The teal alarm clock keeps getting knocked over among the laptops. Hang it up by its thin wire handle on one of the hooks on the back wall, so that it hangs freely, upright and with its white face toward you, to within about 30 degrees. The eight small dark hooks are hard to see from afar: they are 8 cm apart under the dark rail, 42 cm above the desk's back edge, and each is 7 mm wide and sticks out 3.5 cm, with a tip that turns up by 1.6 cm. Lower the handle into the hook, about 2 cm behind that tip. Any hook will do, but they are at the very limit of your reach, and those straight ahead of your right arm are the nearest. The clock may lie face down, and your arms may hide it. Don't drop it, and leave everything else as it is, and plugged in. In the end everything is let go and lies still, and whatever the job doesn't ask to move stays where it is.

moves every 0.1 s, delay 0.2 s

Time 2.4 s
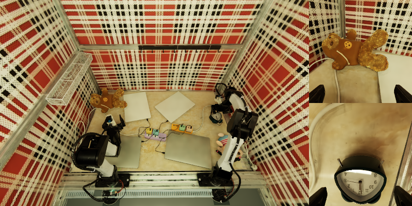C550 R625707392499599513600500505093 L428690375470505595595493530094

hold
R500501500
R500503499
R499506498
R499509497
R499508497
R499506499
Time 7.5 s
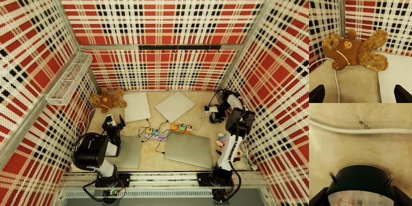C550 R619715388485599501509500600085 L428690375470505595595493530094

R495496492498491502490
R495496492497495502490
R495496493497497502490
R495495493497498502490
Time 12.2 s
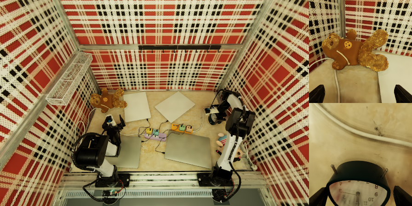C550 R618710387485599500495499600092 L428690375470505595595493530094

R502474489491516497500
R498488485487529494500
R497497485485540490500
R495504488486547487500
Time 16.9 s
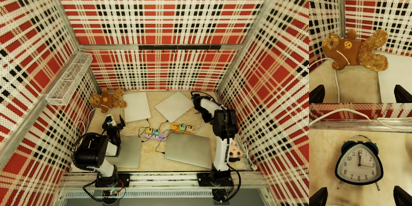C550 R611706386570571503503502400092 L428690375470505595595493530094

R507515498496503500500
R508515498496502500500
R509516499496502500500
R509518499496501501500
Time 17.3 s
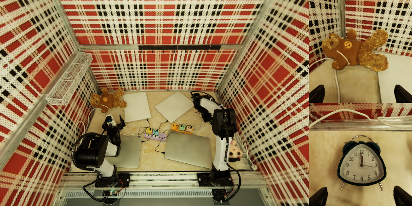C550 R612707386570571502500503400092 L428690375470505595595493530094

R509520499496501501500
R507520498496500500500
R507520498495500500500
R507520499495500500500
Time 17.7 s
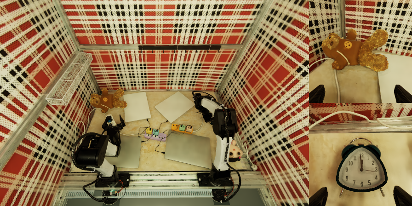C550 R614708386570571502499503400092 L428690375470505595595493530094

R508520499495500501500
R510521499495500501500
R510522498495500500500
R508522498495499500500
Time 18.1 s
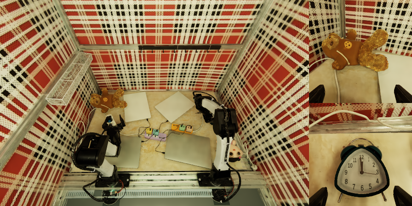C550 R615710386570571501499503400092 L428690375470505595595493530094

R508522498495499501500
R508522498495499501500
R509521499496500501500
R507520499496500501500
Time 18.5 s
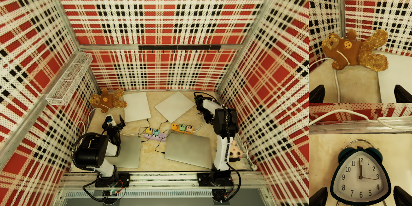C550 R617712386570571501499503400092 L428690375470505595595493530094

R506519499496500501500
R504518498495499501460
R503517498495499501460
R503517497495500501460
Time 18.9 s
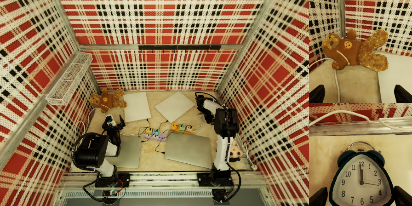C550 R618713386570571502499504400084 L428690375470505595595493530094

R503517497495500501460
R503517497495500501460
R502517497495500501490
R501516497495500502490
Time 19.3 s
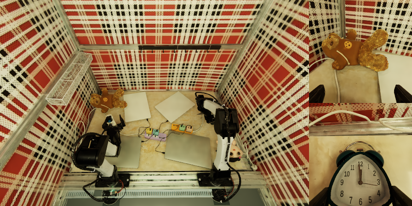C550 R619713386571571502499503400084 L428690375470505595595493530094

R500516496496500503490
R500500500500500500490
R500500500
hold
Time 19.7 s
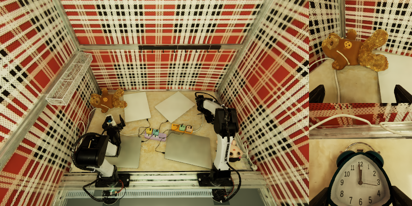C550 R620713387573569502500503400084 L428690375470505595595493530094

hold
R500501500500500500514
R500501500500500500510
R500501500500500500509
R498497500
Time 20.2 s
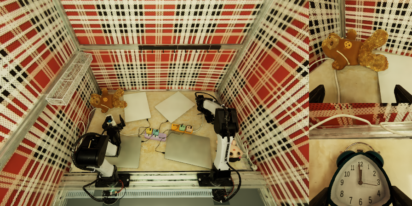C550 R620714387573569501500502400092 L428690375470505595595493530094

R497492502
R498492502
R498494502
R499495502
R500498502
R501500502
R500502502
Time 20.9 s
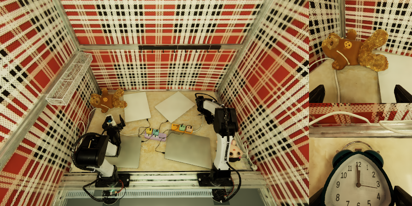C550 R621715386573569500499501400092 L428690375470505595595493530094

R500504502
R500505502
R501507501
R500506501
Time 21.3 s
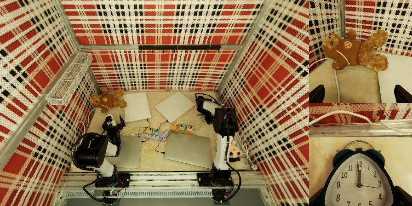C550 R621716387573569501499502400092 L428690375470505595595493530094

R500506501
R500505501
R500505501
R500505500
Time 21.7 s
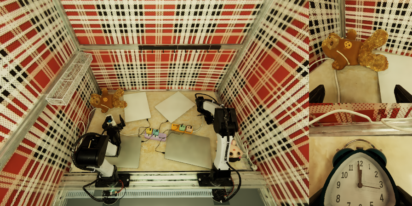C550 R621717387573569502499504400092 L428690375470505595595493530094

R500505500
R500505499
R500505499
R500504499
R500503499
hold
